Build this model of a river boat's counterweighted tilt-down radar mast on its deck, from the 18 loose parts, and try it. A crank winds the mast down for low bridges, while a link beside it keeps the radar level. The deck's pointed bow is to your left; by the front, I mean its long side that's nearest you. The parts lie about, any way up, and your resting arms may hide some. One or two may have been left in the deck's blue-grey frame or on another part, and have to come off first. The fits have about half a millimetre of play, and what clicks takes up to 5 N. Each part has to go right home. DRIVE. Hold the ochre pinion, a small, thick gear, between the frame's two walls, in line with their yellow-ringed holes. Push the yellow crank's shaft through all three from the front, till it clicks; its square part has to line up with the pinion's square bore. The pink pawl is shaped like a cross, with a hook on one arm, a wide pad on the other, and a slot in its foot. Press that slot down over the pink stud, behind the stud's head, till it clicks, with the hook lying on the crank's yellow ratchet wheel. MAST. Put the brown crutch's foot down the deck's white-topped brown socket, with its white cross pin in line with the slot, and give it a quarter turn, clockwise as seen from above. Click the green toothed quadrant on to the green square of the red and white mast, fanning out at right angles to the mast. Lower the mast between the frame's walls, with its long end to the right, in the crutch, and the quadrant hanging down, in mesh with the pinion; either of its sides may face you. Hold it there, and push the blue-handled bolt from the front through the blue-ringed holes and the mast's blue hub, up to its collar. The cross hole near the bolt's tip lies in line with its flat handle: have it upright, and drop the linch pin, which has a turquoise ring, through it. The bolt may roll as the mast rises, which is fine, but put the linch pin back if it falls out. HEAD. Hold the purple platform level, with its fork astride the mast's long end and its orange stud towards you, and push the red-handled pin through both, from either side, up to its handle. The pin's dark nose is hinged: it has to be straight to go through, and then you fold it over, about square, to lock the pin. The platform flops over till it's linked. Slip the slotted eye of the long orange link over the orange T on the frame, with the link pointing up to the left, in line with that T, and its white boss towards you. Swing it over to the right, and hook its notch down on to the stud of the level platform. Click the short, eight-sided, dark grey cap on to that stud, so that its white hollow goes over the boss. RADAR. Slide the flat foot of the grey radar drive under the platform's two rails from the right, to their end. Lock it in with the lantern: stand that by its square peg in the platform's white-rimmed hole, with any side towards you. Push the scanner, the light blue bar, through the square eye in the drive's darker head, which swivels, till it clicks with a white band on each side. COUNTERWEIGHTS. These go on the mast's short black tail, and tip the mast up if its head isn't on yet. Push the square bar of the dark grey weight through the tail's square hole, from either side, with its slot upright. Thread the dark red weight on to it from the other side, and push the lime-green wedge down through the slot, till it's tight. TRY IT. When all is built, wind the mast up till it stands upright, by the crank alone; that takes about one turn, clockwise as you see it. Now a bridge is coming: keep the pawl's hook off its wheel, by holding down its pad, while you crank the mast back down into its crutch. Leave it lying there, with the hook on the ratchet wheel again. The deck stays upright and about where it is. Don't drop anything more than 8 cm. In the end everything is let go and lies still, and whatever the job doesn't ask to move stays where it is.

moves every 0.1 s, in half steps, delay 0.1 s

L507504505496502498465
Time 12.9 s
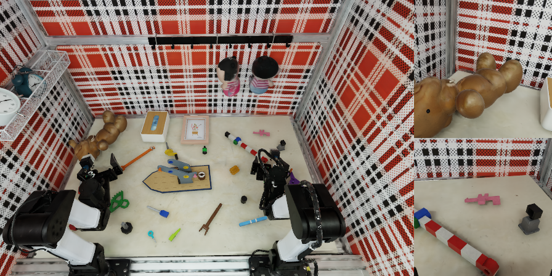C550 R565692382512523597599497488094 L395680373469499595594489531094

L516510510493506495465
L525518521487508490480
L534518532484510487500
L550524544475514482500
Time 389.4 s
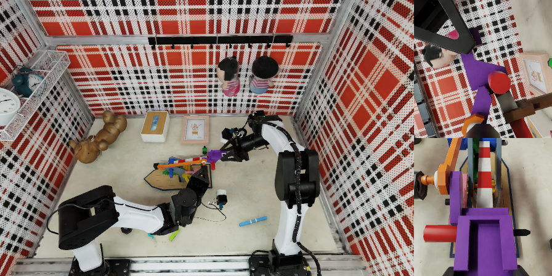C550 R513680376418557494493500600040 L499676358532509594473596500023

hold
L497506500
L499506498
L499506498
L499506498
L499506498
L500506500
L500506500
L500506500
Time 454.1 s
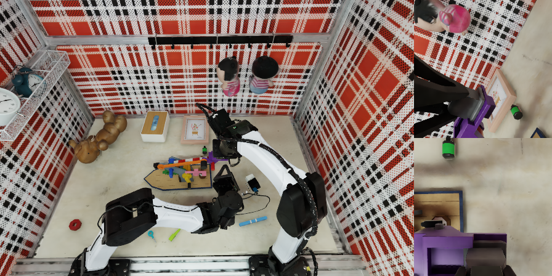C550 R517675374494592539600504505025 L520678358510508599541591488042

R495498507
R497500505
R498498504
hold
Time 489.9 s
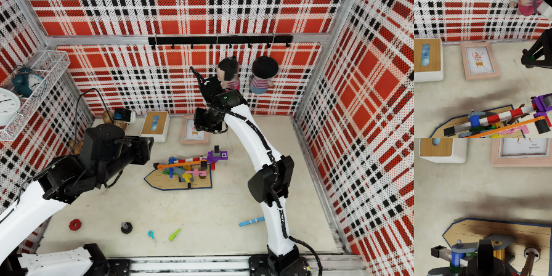C550 R492657392456584533590544507021 L457628354527546585596484478043

R497434466505496519490 L536494515504492489500
R497436466505496519490 L536494515503492487500
R497440466504496517490 L536496515503494487500
R497440468504496517490 L537498513501494489500
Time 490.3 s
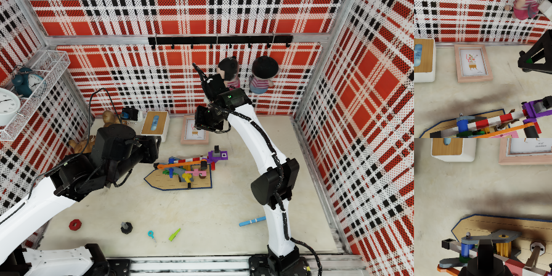C550 R492653389453582534588547508021 L462628355527545585596481480043

R497440468504494517490 L536500512502494490500
R496440467504494517490 L537502511502494490500
R496434464505494519490 L536504512501494492500
R498428463507494520490 L536504512501494492500
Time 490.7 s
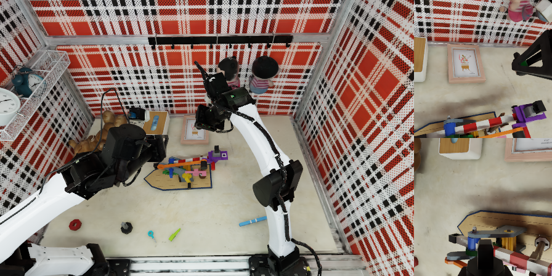C550 R492649387450580533586550508021 L467629356528544585595477481043

R498428460507494520490 L536506512501494492500
R501432460505494519490 L536506509501494492500
R500438459503494519490 L535508507502494493500
R500444459503494519490 L536508509502494493500
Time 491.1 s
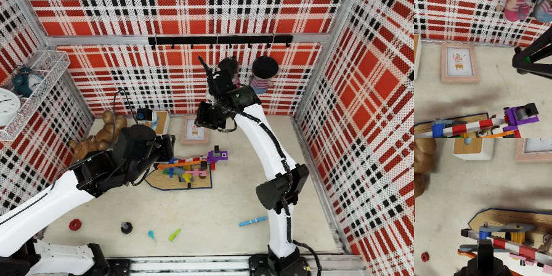C550 R493643384445576534583555510021 L472630357528544585595474482043

R501444457503494519490 L535510507501494494500
R501442457503494519490 L536512509501494494500
R500448466506496516490 L526508507501494494500
R498458473504496515490 L515502506502494496500
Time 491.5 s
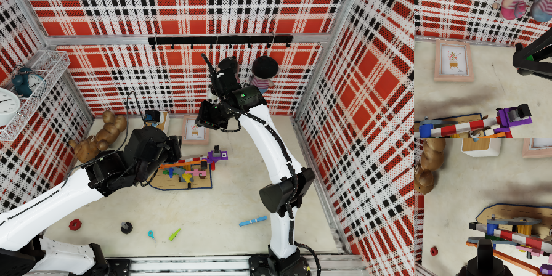C550 R493639381442574533580559510021 L477633358528545585595472484043

R496468477503496510490 L508498504502496496500
R493468482503496510490 L505496503
R494470484503496510490 L505498503
R494470484505496509490 L505500503
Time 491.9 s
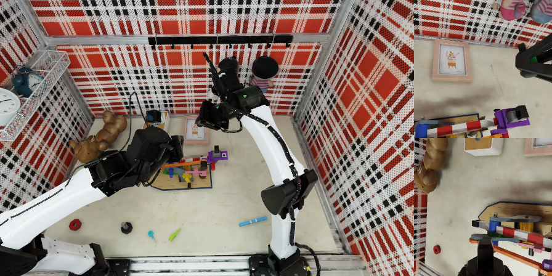C550 R494639380441574533580559510021 L477632358528544585594471484043

R496470485505496509490 L505500503
R497474490506496508490 L506502501
R496486495504498505490 L503502500
R496498501
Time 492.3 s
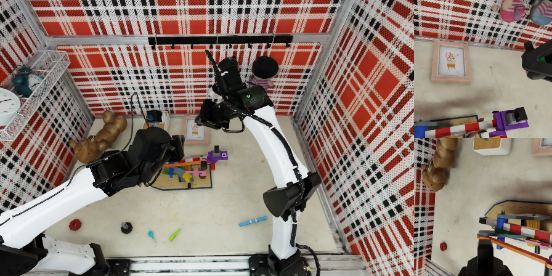C550 R493634378438571534578562512021 L478632358527543586594470485043

R497508505
R498510504
R499510506
R498510504
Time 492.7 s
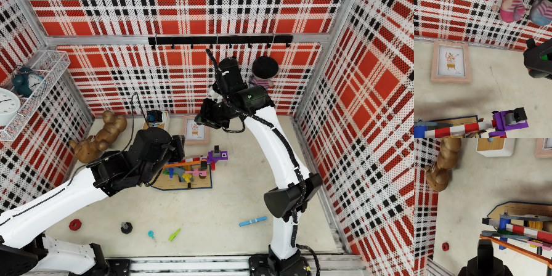C550 R493634378437570534577562513021 L478632358527543586594470485043

R498506504
R498506504
R500506503
R501506504
R500506503
R500506503
R500506503
R500506503
R500504503
hold
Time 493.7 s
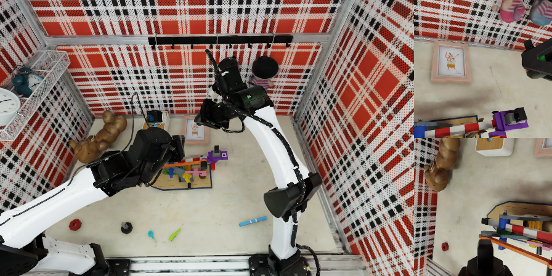C550 R493634378438570534577562513021 L478632358527543586594470485043

hold
hold
R504488492501500504490 L510506500
R504480486502498506490 L520510502499498498500
R506472479501498507490 L528516503
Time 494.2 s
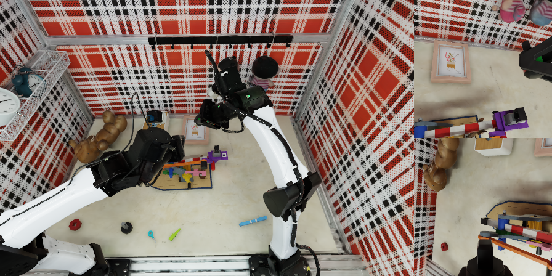C550 R493636379438571533577562512021 L479633358527544586594470485043

R507458471503496510490 L532518504
R509450464503496513490 L531516503499498496500
R512444459504496515490 L528512503501496494500
R514442454503496516490 L528512503499496493500
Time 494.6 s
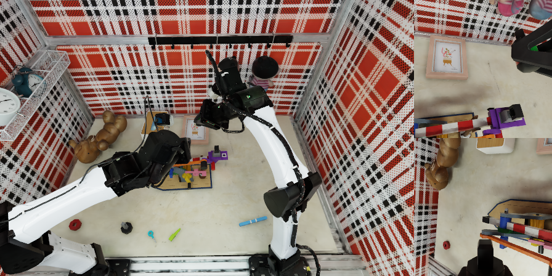C550 R493634378436570532576564512021 L483636358527545585594470486043

R514446454502496514490 L528514503499496496500
R511450457502496514490 L528516503499496496500
R511456457500496513490 L528514503499496496500
R513458456499496514490 L528516503499496496500
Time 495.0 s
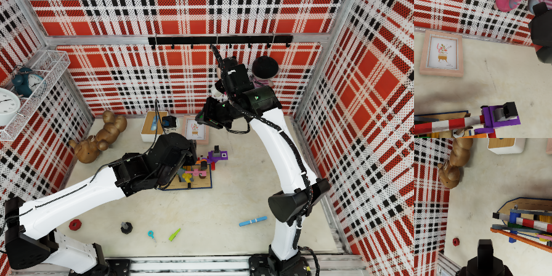C550 R494628373432566533572568514021 L488640358527546585594469487043

R514456454499496514490 L527516501501496494500
R514456454499496514490 L527518501499496496500
R514456454499496514490 L527518501
R516460453497496513490 L527522501
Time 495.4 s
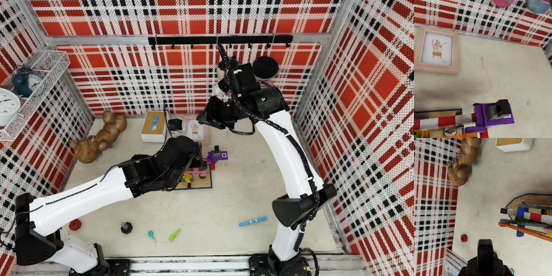C550 R495624370429562533568572514021 L492643358527546584594467488043

R517462452497496513490 L527522501500496497500
R519462451496496514490 L526520500
R519464451496496514490 L526522500499496496500
R520464452494496515490 L526524500
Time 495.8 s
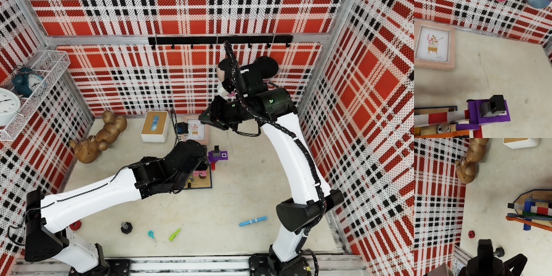C550 R497620366426559532565575513021 L496646358527546584594466489043

R522466451494498515490 L526528500
R524472454492498515490 L524528498499496498500
R525474455489500515490 L523526499
R526482465487502513490 L522528498497496500500
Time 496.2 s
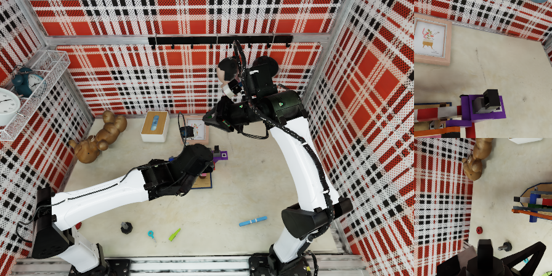C550 R500618363423556531562578510021 L500649358527547584593466490043

R528492471485504513490 L522528498
R526502478483504511490 L522528498
R526504484482506510490 L522528498
R521504488484504508490 L522526498500496500500
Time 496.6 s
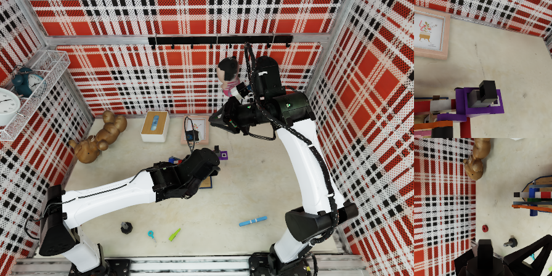C550 R505619363423556530558581500021 L503654357526549583593466491043

R518506490485504507490 L522528498
R516510492485504507490 L519530497
R515516496484504506490 L519528497498496501500
R514516498485504504490 L516524497
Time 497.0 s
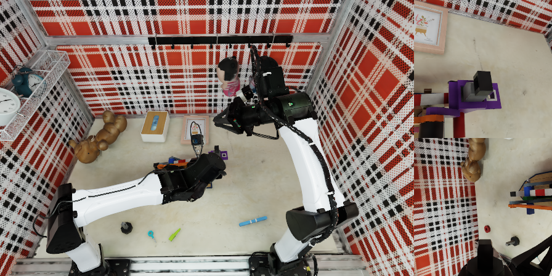C550 R508622365423556530557582493021 L506658357525549583594466492043

R513514500485504504490 L516526497
R513520503485504504490 L515526496
R512526505483506504490 L515528496498498501500
R511530507481506503490 L513530497
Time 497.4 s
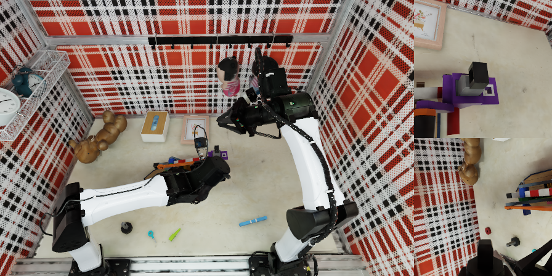C550 R511624366424557531556582487021 L509661356525550583594466492043

R510526509483506504490 L513534497
R510526509484504503490 L513534497498496501500
R512528508484504503490 L512536495
R512526508485504504490 L512536495498496504500
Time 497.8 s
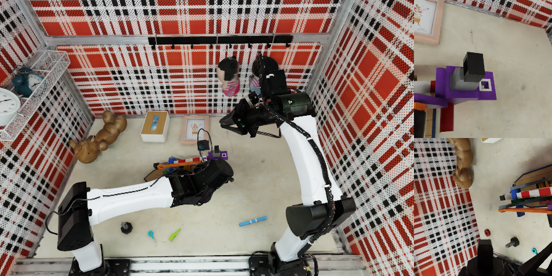C550 R513628369426560530556580479021 L511664356525550583593465493043

R511528507483504504490 L511538494498496504500
R511526507484504506490 L509538495497496505500
R509526508484504506490 L509536495
R509526505484504506490 L509534495
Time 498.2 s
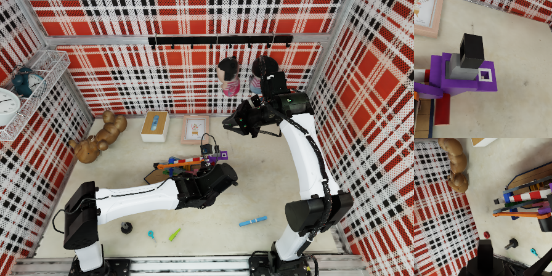C550 R516633372427562529555578470021 L513670355524552582594466494043

R509524508485506504490 L509532495
R508526506484506506490 L509534495499498506500
R509526508484506506490 L506538495499498506500
R510528509484506506490 L505540496498498507500
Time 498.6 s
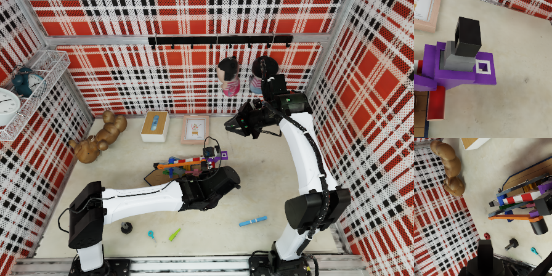C550 R518638374428564528553576463021 L515673355524552582594466495043

R510526509484504506490 L503538497498498507500
R509526508484504506490 L500536497498498507500
R508526506484504506490 L499534496498498507500
R508526504484506506490 L499526496499498506500
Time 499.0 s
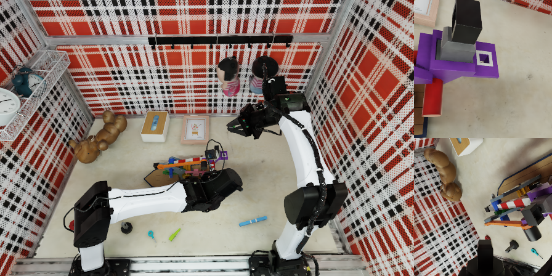C550 R520642377429565527552574457021 L516675355523553581594467495043

R508526501482506507490 L496522495499498506500
R508528504482506507490 L496520495499498506500
R509528505482506510490 L495520497501498507500
R508530504482506510490 L495520497501498507500
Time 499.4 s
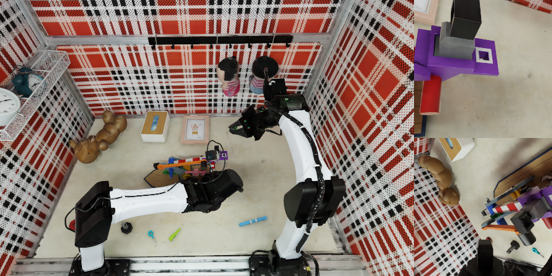C550 R522646378430566525549571450021 L516676354523553581594466495043

R508530504481506508490 L495520497501498507500
R505528503481506508490 L495518497499498506500
R505528503481506511490 L493514498
R506528501479508512490 L494510499
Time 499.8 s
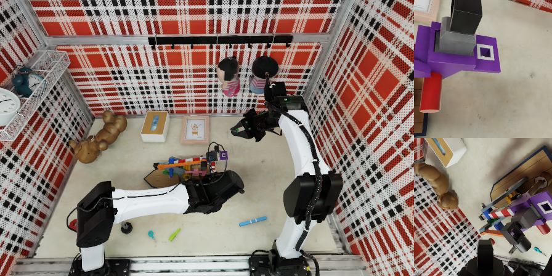C550 R524651380430567523546568442021 L517677354522553582595468496043

R506528498479508512490 L494508499
R504528499477508514490 L497504500
R503528497476508515490 L497504500
R502530496473510517490
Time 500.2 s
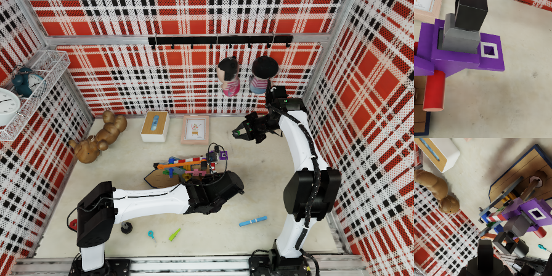C550 R526656381429567521540563434021 L516678354521553582595468496043

R501530494471510519490
R495528491468510521490
R492526491468510524490
R488520486465512527490
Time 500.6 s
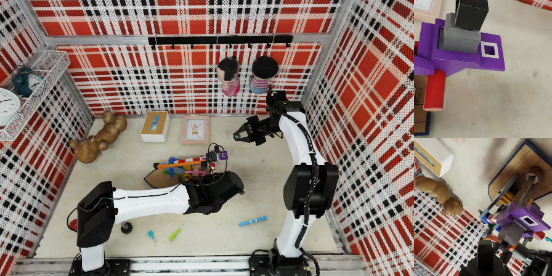C550 R526662382425564516532556423021 L516678354521554582595469496043

R486516483465512529490
R482508481466510531490
R478504479464510532490
R471498477463508533490
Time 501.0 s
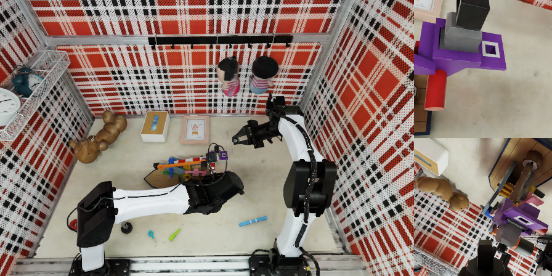C550 R525665380420559513522548415021 L516678354521554582595469496043

R468494474463508533490
R467490473464506535490
R467488473463506536490
R467484473463504536490
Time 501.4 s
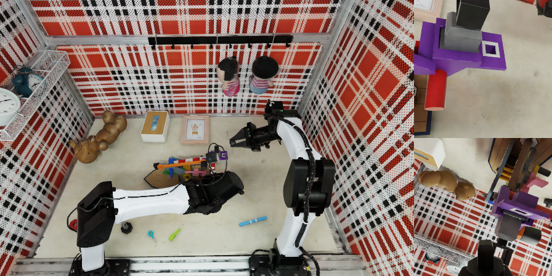C550 R522666378414551509512537408021 L516678354521554582595469496043

R466482471463504536490
R464488473460502533490
R464496473457502533490
R469506479463500528490
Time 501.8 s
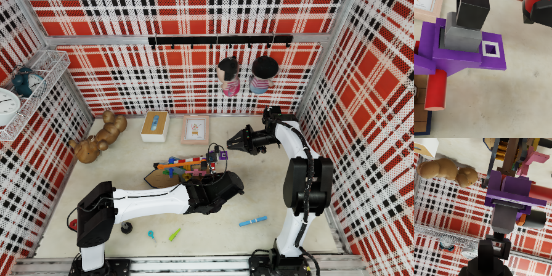C550 R519666376409540505505524403021 L516678354521554582595469496043

R475518482468500524490
R481514487476498518490
R487502487483498514490
R487490487489498512490
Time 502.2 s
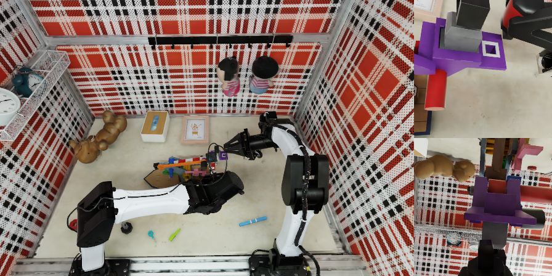C550 R516670375406534502503512401021 L516678354521554582595469496043

R488486486491498510490
R490486485491498510490
R490488485491498510490
R492490484491498508490
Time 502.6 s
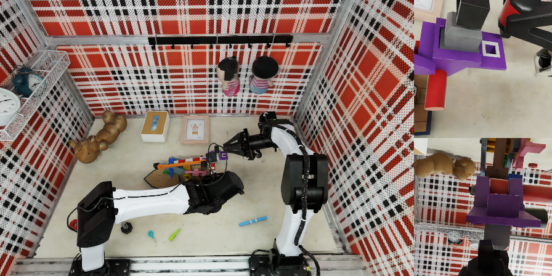C550 R516669375405532501503512401021 L516678354521554582595469496043

R495492488494498505490
R498494491
R499496496
hold
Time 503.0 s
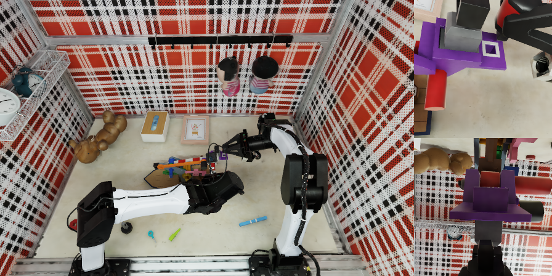C550 R515668374404529499503508400021 L516678354521554582595469496043

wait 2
R501510502
R500520503
R500524503
R500524503
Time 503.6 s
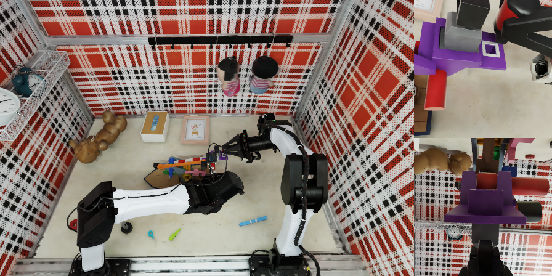C550 R515670373404529499503507400021 L516678354521554582595469496043

R499518506
R499514506
R499510506
R501510504
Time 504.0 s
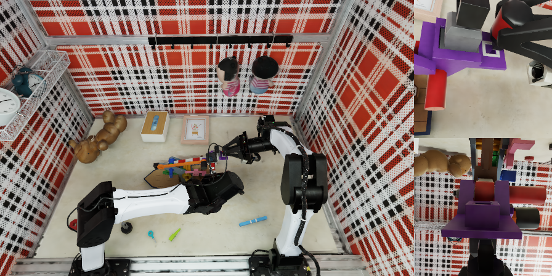C550 R515671373404529499503508400021 L516678354521554582595469496043

R501510504
R501510504
R501508504
R500508503
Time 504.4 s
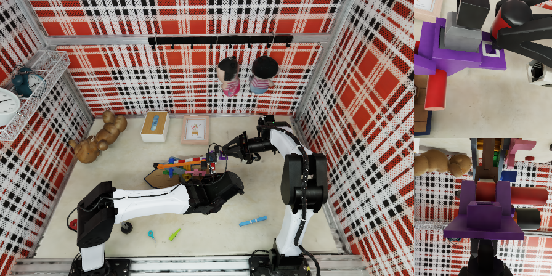C550 R515671373404529499503508400021 L516678354521554582595469496043

R500508503
R501506502
hold
hold
